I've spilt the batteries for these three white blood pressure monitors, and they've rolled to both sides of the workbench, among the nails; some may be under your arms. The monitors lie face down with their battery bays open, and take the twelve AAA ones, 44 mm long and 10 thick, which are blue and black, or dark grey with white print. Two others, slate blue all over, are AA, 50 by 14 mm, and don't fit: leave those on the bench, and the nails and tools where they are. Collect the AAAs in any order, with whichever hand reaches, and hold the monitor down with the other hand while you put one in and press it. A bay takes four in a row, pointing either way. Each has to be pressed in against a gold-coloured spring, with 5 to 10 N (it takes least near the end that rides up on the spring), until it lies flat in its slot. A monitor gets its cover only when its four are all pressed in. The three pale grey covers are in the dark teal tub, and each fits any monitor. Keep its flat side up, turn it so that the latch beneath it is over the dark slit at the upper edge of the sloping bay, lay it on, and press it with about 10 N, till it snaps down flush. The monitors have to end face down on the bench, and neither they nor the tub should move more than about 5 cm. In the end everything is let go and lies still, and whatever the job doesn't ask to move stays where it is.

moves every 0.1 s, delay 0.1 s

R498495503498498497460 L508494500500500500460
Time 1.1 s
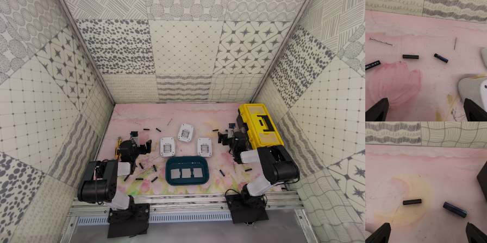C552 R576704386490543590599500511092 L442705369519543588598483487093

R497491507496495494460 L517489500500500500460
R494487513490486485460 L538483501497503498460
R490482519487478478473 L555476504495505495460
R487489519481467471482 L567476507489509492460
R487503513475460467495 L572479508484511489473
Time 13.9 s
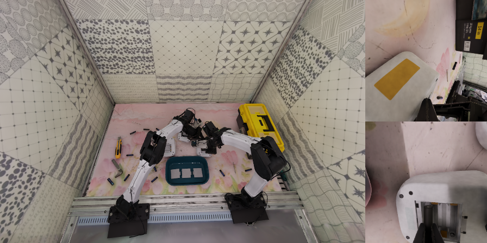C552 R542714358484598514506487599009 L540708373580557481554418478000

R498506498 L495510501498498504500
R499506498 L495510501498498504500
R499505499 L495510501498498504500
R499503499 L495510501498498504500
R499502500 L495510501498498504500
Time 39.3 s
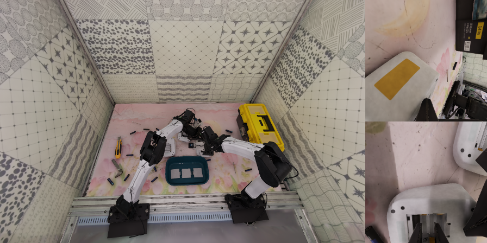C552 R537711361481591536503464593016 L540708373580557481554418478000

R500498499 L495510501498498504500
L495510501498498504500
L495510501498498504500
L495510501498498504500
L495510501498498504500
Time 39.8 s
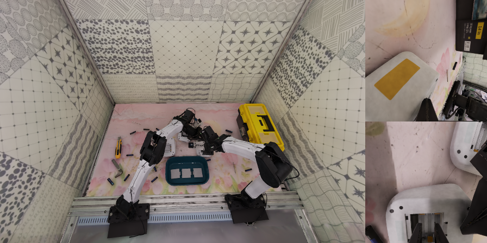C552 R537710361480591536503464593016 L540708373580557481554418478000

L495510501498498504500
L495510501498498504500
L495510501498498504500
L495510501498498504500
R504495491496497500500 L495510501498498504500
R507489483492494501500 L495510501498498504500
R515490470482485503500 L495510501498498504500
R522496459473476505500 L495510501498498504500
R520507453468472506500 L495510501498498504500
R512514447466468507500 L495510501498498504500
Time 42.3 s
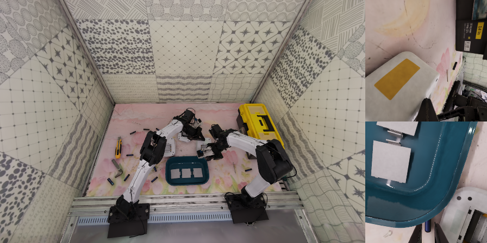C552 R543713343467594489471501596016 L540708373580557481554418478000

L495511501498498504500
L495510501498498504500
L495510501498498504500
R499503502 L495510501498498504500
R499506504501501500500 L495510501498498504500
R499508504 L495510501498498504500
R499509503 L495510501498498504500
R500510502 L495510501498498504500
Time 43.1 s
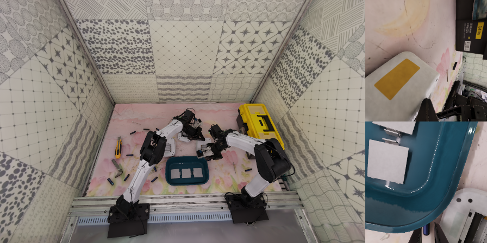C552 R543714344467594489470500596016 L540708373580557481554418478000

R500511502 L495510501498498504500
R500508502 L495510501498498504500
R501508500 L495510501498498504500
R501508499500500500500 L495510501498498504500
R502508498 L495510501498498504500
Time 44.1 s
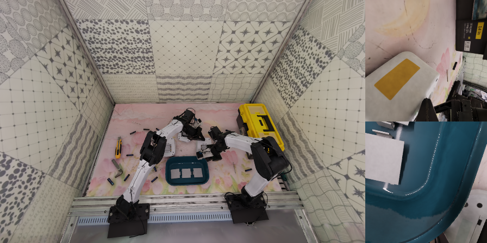C552 R543719344467594489471500596016 L540708373580557481554418478000

L495510501498498504500
L495510501498498504500
L495510501498498504500
L495510501498498504500
L495510501498498504500
L495510501498498504500
L495510501498498504500
L495510501498498504500
R501504498498500499500 L495510501498498504500
R501509496496500498500 L495510501498498504500
R502511495495500497500 L495510501498498504500
R502511495495500497500 L495510501498498504500
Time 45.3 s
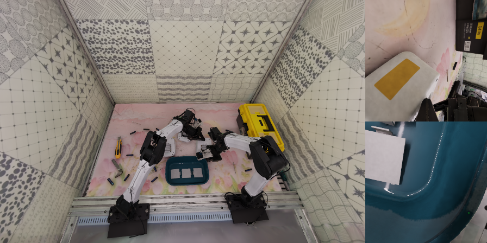C552 R544721343468594487471503596016 L540708373580557481554418478000

R501506497497500498500 L495510501498498504500
R502507497497500498500 L495510501498498504500
R502506497498500497483 L495510501498498504500
R503506497498500497483 L495510501498498504500
R504505496498500496492 L495510501498498504500
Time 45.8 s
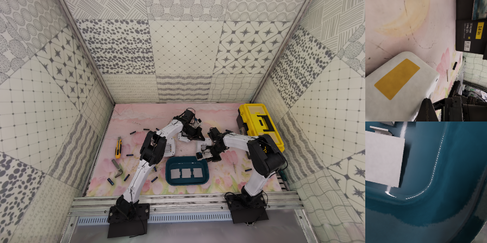C552 R543722343467593485471505596009 L540708373580557481554418478000

R504505497498500496492 L495510501498498504500
R503497499501500498492 L495510501498498504500
R501489502505500500492 L495510501498498504500
R500478505507502503492 L495510501498498504500
R499467508510504506492 L495510501498498504500
R495459522516508514492 L495510501498498504500
R492459532520511521492 L495510501498498504500
R489463538522513527492 L495510501498498504500
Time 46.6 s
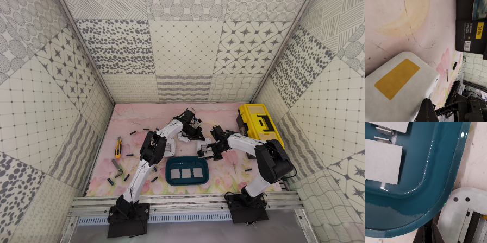C552 R543715346460592496474493596009 L540708373580557481554418478000

R485464542525514530492 L495510501498498504500
R482466541525512530492 L495510501498498504500
R481467541525511529492 L495510501498498504500
R483474533518508521492 L495510501498498504500
R487482525512505513492 L495510501498498504500
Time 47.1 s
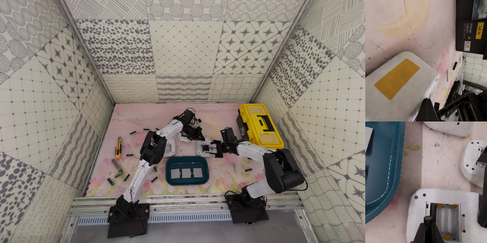C552 R542710355437575522496469595009 L540708373580557481554418478000

R490486518507503508492 L495510501498498504500
R493494511504502505492 L495510501498498504500
R495496508502502503492 L495510501498498504500
R496495506502501502492 L495510501498498504500
R497493506502501502492 L495510501498498504500
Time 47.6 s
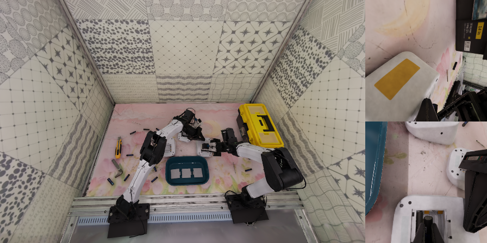C552 R539709359433569527500464593009 L540708373580557481554418478000

R497493506502501502492 L495510501498498504500
R497493506502501502491 L495510501498498504500
R497493506502501502492 L495510501498498504500
R497493506502501502492 L495510501498498504500
R497493506502501502492 L495510501498498504500
R497494505 L495510501498498504500
R498495504 L495510501498498504500
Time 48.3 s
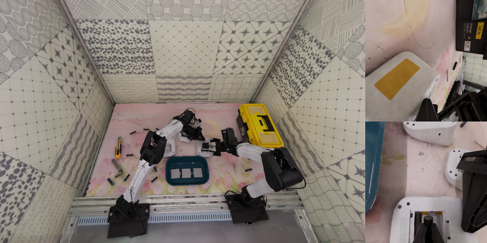C552 R539708359432568528502464593009 L540708373580557481554418478000

R498496503 L495510501498498504500
R499497502 L495510501498498504500
L495510501498498504500
L495510501498498504500
L495510501498498504500
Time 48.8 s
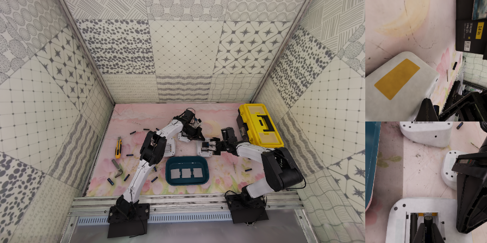C552 R539707360432567529502462593009 L540708373580557481554418478000

L495510501498498504500
R499505500 L495510501498498504500
R499510500499499500492 L495510501498498504500
R499513500498499499491 L495510501498498504500
R500515498496499499491 L495510501498498504500
R501513497496499499491 L495510501498498504500
R501511497497499499491 L495510501498498504500
R500509498 L495510501498498504500
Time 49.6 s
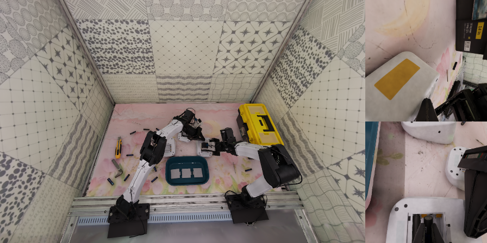C552 R538711360432568527502465594009 L540708373580557481554418478000

R500508498 L495510501498498504500
R500507498499499499491 L495510501498498504500
R501506498 L495510501498498504500
R502505498499500498491 L495510501498498504500
R503504498 L495510501498498504500
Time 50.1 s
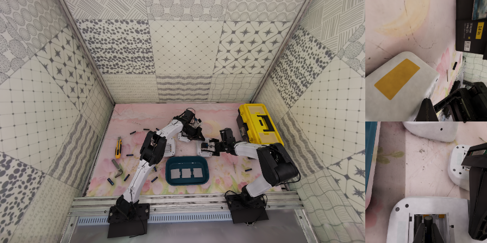C552 R539712360432569526502466594009 L540708373580558481554418478000

R504504498499501497491 L495510501498498504500
R505504498499501497491 L495510501498498504500
R504504498499501497491 L495510501498498504500
R504504498499501497491 L495510501498498504500
R504504498499501497491 L495510501498498504500
R504504499500501497491 L495510501498498504500
R504504499500501497491 L495510501498498504500
R503503499 L495510501498498504500
R502502499 L495510501498498504500
R501501499 L495510501498498504500
L495510501498498504500
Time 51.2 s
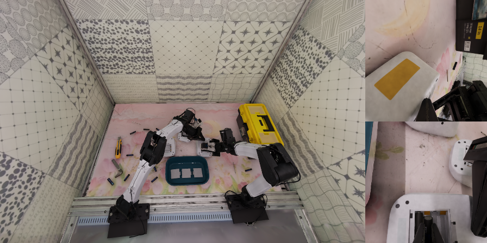C552 R540713360434571526502467594009 L540708373580558481554418478000

L495510501498498504500
L495510501498498504500
L495510501498498504500
R500500499500500500514 L495510501498498504500
R500500499500500500509 L495511501498498504500
R500500499500500500507 L495510501498498504500
L495510501498498504500
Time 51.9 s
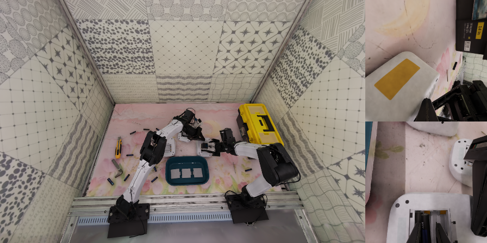C552 R540713360435571526502467594019 L540708373580558481554418478000

L495510501498498504500
L495511501498498504500
L495510501498498504500
R500491501503500501500 L495510501498498504500
R499481504506500502500 L495510501498498504500
R498476505508500503500 L495510501498498504500
R498476506508500503500 L495510501498498504500
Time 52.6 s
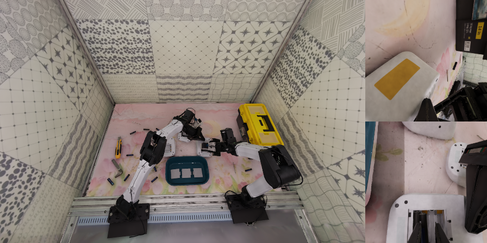C552 R540710361434569529503463593018 L540708373580558481554419478000

R498487503504503494500 L495510501498498504500
R496496502500506486500 L495511501498498504500
R495501502498510479500 L495510501498498504500
R497501506497513476500 L495510501498498504500
R502502507497516475500 L495511501498498504500
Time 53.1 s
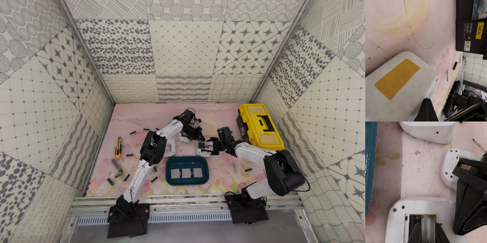C552 R537706360442575534499458591018 L540708373580558481554419478000

R505505506496517474500 L495510501498498504500
R506509504496518473500 L495510501498498504500
R507512503495518471500 L495510501498498504500
R510515502495515478500 L495510501498498504500
R512515502496511485500 L495510501498498504500
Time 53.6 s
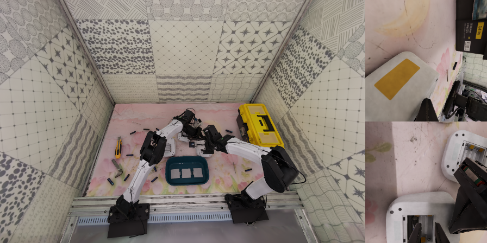C552 R533705361471588538499460592018 L540708373580558481554419478000

R513514501496508491500 L495510501498498504500
R508512502497506494500 L495510501498498504500
R504512502497504495500 L495510501498498504500
R502513502497503496500 L495510501498498504500
R500511503497503497500 L495510501498498504500
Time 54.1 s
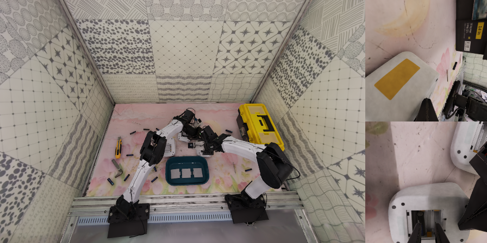C552 R537709360483592536500463593018 L540708373580558481554419478000

R499508503498502498500 L495510501498498504500
R499505504 L495510501498498504500
R498503504 L495510501498498504500
R498503504 L495510501498498504500
R498503504 L495511501498498504500
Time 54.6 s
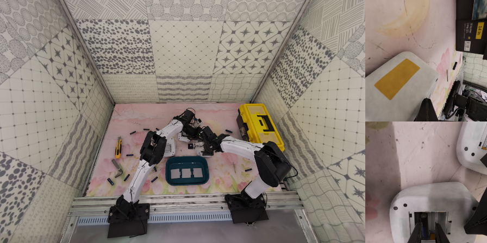C552 R537711360485593535500465594018 L540708373580558481554419478000

R499502504 L495510501498498504500
R499501503 L495510501498498504500
L495510501498498504500
L495510501498498504500
L495510501498498504500
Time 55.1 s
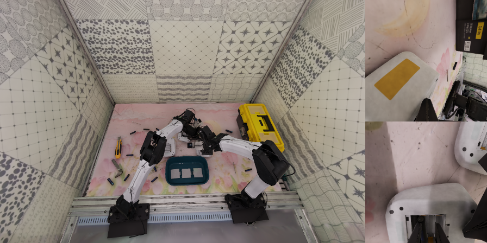C552 R537711361486593535501465594018 L540708373580558481554419478000

L495510501498498504500
L495510501498498504500
L495510501498498504500
R500501498499500500489 L495510501498498504500
R500503497498500500489 L495510501498498504500
R500506496497500499495 L495510501498498504500
R501509496497500499500 L495510501498498504500
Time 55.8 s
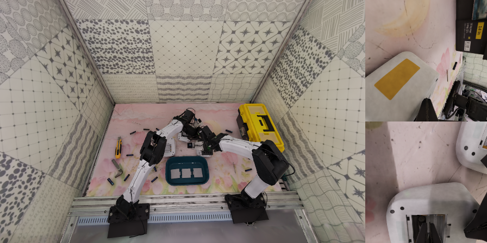C552 R537712361486593534502466594004 L540708373580558481554419478000

R502516495495500497500 L495510501498498504500
R503522493494499496500 L495510501498498504500
R504524492493499496500 L495510501498498504500
R505525490493499495500 L495510501498498504500
R506525490493499496500 L495510501498498504500
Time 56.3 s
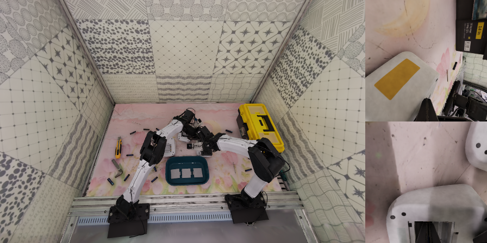C552 R537715361489594531501469595004 L540708373580558481554419478000

R506527489493499495500 L495510501498498504500
R507529489492499495500 L495510501498498504500
R507530488492499495500 L495510501498498504500
R504516492496499499500 L495510501498498504500
R501501496501499502500 L495510501498498504500
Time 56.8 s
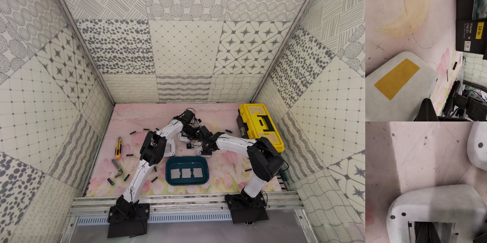C552 R537715361491595530500470595004 L540708373580558481554419478000

R502502496 L495510501498498504500
R502503496 L495510501498498504500
R502503496 L495510501498498504500
R502503496 L495510501498498504500
R502503496 L495510501498498504500
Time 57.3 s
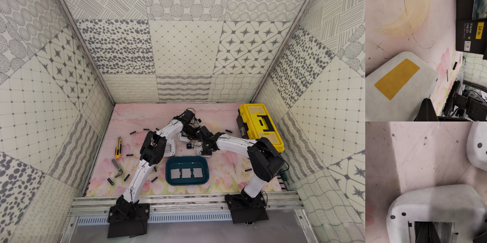C552 R537715361490595531500469595004 L540708373580558481554419478000

R502503496 L495510501498498504500
R501503496 L495510501498498504500
R501503496 L495510501498498504500
R501503496 L495510501498498504500
R501503496 L495510501498498504500
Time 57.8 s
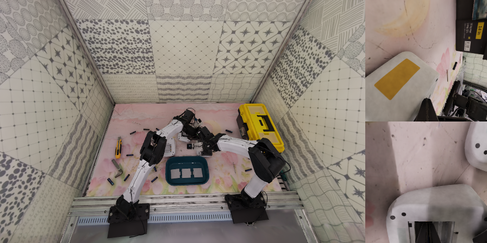C552 R537715360489594532501468595004 L540708373580558481554419478000

R501503496 L495511501498498504500
R501503496 L495510501498498504500
R501503496 L495510501498498504500
R501495494 L495510501498498504500
R501487492 L495510501498498504500
R500476490 L495510501498498504500
R499466490 L495510501498498504500
R503449491502507503500 L495510501498498504500
R507437491503513505500 L495510501498498504500
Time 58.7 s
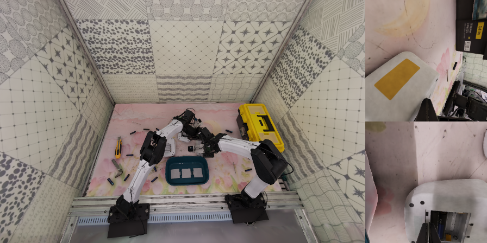C552 R539713355491596525498474597004 L540708373580558481554419478000

R524443486502527506522 L495510501498498504500
R537456480500539506522 L495510501498498504500
R550473476498551505512 L495510501498498504500
R558484474496560504500 L495510501498498504500
R562489475498568504500 L495510501498498504500
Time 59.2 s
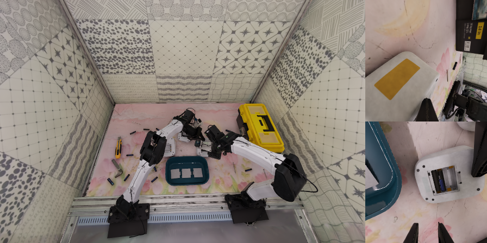C552 R549698346493597525533479592025 L540708373580558481554419478000

R561488477500574504500 L495510501498498504500
R561488477504578503500 L495510501498498504500
R562487478507581502500 L495510501498498504500
R563488477510582501500 L495510501498498504500
R563488477512582499500 L495510501498498504500
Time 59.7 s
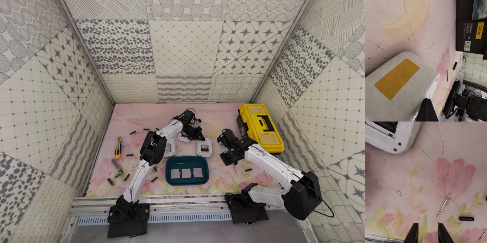C552 R571697334508598518593486533025 L540708373580558481554419478000

R563489477515580498500 L495510501498498504500
R564490478517578496500 L495510501498498504500
R564498483518573494500 L495510501498498504500
R563505488519569493500 L495510501498498504500
R550517502519561491500 L495510501498498504500
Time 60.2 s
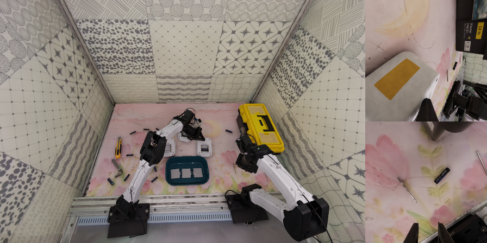C552 R593698323524596512580488441025 L540708373580558481554419478000

R538523515520554490500 L495511501498498504500
R525522529520539490500 L495511501498498504500
R519519535519530491500 L495510501498498504500
R515511532517519491500 L495510501498498504500
R513504527516512492500 L495510501498498504500
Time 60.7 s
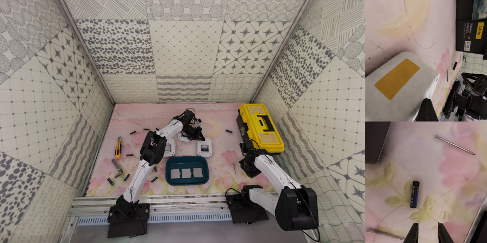C552 R601712323533594503537490408025 L540708373580558481554419478000

R513499521513507492500 L495510501498498504500
R512498517510505492500 L495510501498498504500
R512494515508504492500 L495510501498498504500
R512492513507504492500 L495510501498498504500
R512490512506503492500 L495510501498498504500
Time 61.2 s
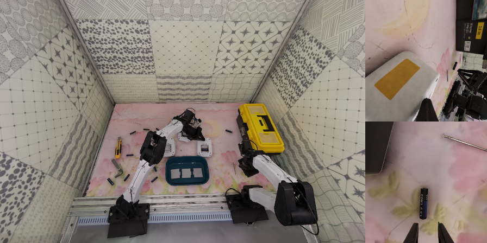C552 R602716326534594508532497405025 L540708373580558481554419478000

R512490511506503492500 L495510501498498504500
R512490510505503492500 L495510501498498504500
R512490509505503492500 L495510501498498504500
R510491508505503493500 L495510501498498504500
R508492508504502495500 L495510501498498504500
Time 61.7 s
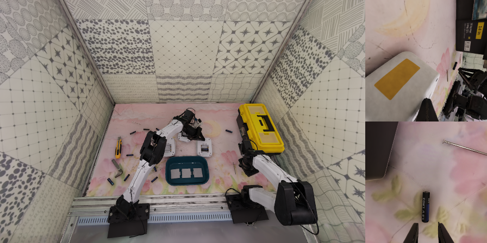C552 R603715327537593509530498405025 L540708373580558481554419478000

R505493507503501497500 L495510501498498504500
R503494506 L495510501498498504500
R501496504 L495511501498498504500
L495510501498498504500
L495510501498498504500
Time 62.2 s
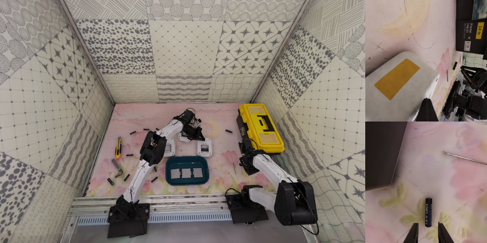C552 R605713328540591511529499404025 L540708373580558481554419478000

L495510501498498504500
R500508503502501500500 L495510501498498504500
R501515506504502500500 L495510501498498504500
R501521504503502500500 L495510501498498504500
R501524499 L495510501498498504500
R500522495499501500500 L495510501498498504500
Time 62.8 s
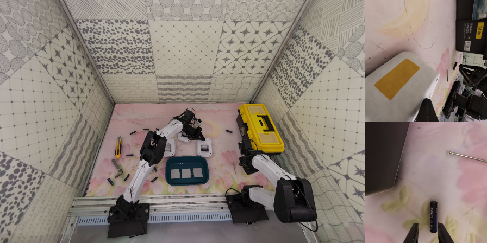C552 R605716330540590513528502404025 L540708373580558481554419478000

R500520492497501500500 L495510501498498504500
R500519488495501499500 L495510501498498504500
R501518484494501499500 L495510501498498504500
R500513487495500499496 L495510501498498504500
R500508490497500500500 L495510501498498504500
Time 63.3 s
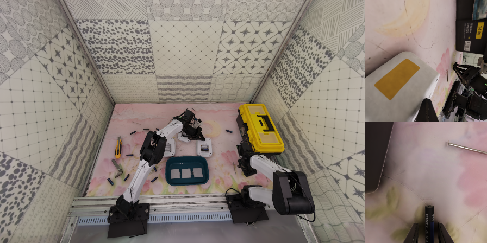C552 R605722328541591511526499404024 L540708373580558481554419478000

R499506495499500500476 L495510501498498504500
R499506498500500501478 L495510501498498504500
R499498497500500501491 L495510501498498504500
R499490496499500500492 L495510501498498504500
R496478492497495501492 L495510501498498504500
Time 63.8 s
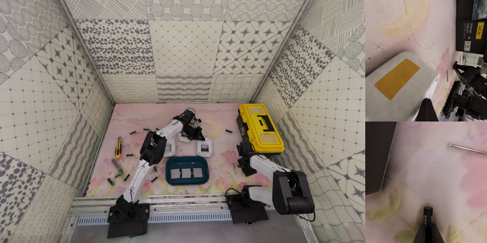C552 R605721329541590512526501403009 L540708373580558481554419478000

R493468489496490502492 L495510501498498504500
R484461477491477502492 L495510501498498504500
R475460464486465503492 L495510501498498504500
R462462458481453503492 L495510501498498504500
R456466456478446503492 L495510501498498504500
